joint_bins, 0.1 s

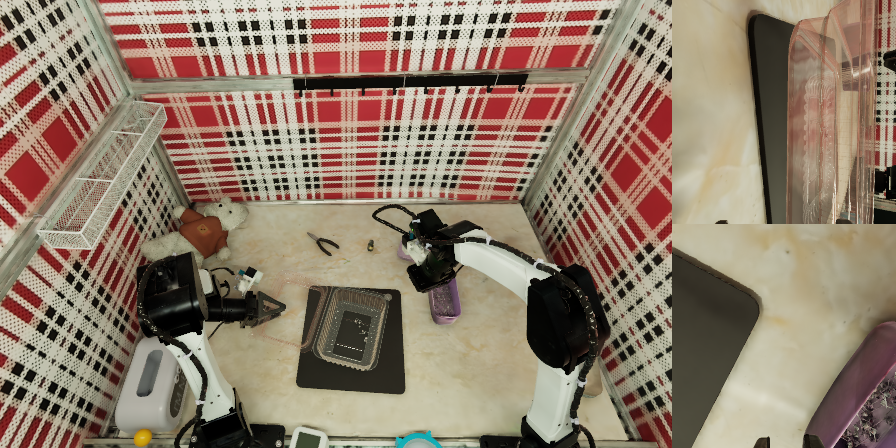R joints 28 110 85 -55 -2 1, 353 -110 95, 14 11 -98, 45 -89 -4, 17. L joints 23 116 54 -47 65 31, 295 261 49, 21 -90 -39, -9 -41 91, 47. Camera -148 64 899, 66 5 -75, 5 -100 -3

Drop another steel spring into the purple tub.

134 132 134 124 131 148 46 128 128 128 128 128 128 129
